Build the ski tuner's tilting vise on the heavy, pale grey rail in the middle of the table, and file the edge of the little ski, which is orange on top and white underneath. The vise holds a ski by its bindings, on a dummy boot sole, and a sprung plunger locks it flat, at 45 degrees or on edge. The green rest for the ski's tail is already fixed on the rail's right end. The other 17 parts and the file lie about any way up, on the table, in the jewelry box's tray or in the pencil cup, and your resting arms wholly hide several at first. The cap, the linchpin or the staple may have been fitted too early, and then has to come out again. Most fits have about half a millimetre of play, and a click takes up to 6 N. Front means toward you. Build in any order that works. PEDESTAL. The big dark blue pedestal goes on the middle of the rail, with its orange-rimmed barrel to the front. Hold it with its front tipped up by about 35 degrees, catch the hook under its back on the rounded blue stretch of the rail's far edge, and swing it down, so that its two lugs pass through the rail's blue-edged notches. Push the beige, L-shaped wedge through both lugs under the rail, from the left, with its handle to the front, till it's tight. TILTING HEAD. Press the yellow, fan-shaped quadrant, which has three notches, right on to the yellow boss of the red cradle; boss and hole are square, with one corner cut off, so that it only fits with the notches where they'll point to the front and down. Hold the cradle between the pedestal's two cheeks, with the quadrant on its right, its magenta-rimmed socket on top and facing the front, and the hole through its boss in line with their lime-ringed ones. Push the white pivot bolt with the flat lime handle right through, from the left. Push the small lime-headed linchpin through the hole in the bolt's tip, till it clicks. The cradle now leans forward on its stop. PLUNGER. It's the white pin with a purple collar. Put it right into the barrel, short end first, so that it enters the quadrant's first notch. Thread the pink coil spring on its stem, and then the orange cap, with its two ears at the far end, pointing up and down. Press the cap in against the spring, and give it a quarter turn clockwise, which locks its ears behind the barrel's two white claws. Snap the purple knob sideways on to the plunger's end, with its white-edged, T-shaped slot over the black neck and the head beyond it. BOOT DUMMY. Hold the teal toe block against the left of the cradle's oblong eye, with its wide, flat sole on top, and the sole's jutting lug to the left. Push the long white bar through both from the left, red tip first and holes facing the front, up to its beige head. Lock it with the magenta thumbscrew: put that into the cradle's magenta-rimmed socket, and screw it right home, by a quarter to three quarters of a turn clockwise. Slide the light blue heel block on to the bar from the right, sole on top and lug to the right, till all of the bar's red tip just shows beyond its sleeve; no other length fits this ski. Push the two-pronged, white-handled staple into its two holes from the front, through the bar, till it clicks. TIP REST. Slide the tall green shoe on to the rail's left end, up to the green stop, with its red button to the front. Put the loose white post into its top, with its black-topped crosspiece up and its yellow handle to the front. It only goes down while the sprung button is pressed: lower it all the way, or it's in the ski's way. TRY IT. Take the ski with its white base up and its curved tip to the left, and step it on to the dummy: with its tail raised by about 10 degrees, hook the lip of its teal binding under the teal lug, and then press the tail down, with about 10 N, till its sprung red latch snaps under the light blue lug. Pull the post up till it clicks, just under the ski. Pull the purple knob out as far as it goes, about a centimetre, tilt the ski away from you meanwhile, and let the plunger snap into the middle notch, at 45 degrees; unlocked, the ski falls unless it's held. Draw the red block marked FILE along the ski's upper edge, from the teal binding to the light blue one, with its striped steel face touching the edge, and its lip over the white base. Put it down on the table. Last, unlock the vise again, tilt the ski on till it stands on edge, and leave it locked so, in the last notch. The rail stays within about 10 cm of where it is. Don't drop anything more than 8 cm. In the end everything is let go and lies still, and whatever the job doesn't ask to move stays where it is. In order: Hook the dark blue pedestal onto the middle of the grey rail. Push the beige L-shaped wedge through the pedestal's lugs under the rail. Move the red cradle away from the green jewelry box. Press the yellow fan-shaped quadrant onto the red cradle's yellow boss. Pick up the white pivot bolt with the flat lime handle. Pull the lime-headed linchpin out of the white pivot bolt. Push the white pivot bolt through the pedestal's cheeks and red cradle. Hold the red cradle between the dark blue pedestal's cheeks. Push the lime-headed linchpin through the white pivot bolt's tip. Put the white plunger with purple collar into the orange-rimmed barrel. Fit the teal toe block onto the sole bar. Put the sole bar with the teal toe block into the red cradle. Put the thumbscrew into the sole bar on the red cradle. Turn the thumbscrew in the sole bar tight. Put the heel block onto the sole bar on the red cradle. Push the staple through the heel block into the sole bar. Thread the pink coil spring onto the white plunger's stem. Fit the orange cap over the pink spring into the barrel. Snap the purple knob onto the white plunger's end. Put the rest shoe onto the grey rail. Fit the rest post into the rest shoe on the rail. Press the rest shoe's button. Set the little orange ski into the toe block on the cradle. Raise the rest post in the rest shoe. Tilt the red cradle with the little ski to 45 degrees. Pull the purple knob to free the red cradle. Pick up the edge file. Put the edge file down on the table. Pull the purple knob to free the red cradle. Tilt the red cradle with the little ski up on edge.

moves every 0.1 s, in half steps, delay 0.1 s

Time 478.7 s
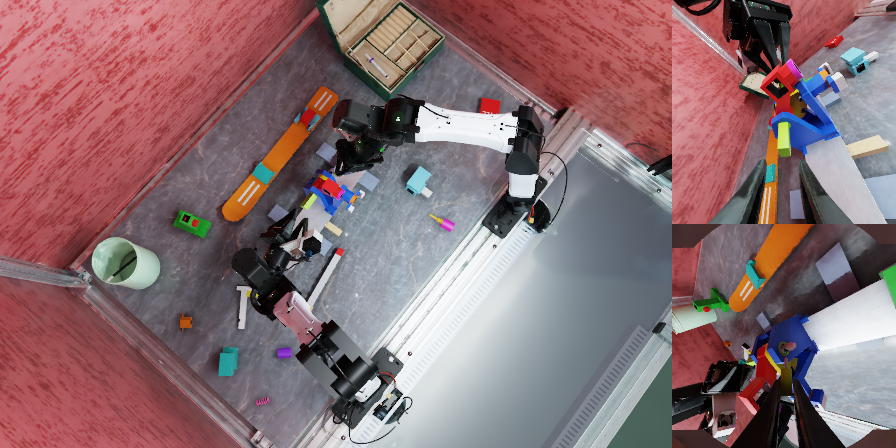C578 R501791343455586476582550527011 L477797319542520588561566456031

R503506499
R504506501
R501504503
R502504501
hold
